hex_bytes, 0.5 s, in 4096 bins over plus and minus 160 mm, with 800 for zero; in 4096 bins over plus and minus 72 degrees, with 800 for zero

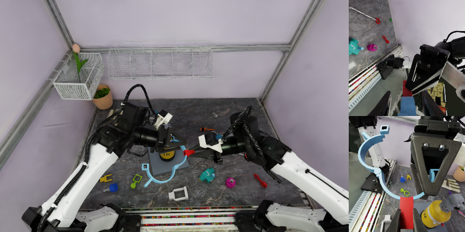R 65 530 274, -95 31 -4, -10 -18 98, 18. L 19 519 298, 92 38 -2, 38 -92 -14, 41. Camera 878, 0 77 63, 100 0 0

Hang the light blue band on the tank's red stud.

800800800800800800FF58037FE8028018017FFFFF
